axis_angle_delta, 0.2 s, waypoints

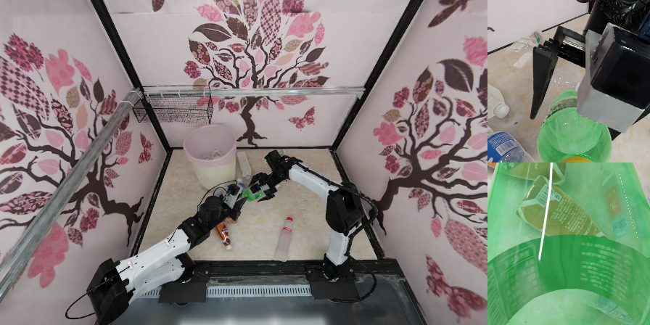R 308 -1 157, -11 65 -75, 81 49 31, 79. L 242 62 228, 69 -67 -30, -70 -72 0, 22. Camera -125 54 897, 64 0 -77, -1 -100 -1

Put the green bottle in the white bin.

right position: 0.0 0.0 0.0; gripper: 8.1
left position: 0.0 0.0 -0.3; rotation: 0.75 0.64 -0.19 0.4; gripper: 1.2
